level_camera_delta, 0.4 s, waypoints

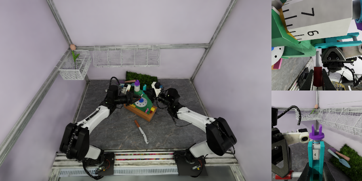R 67 595 482, -85 -1 53, 53 0 85, 21. L 18 622 437, 96 18 24, 21 -97 -13, 13. Camera 888, 0 78 63, 100 0 0

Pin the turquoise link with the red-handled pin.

R500500500500500500493 L499498501501501499494
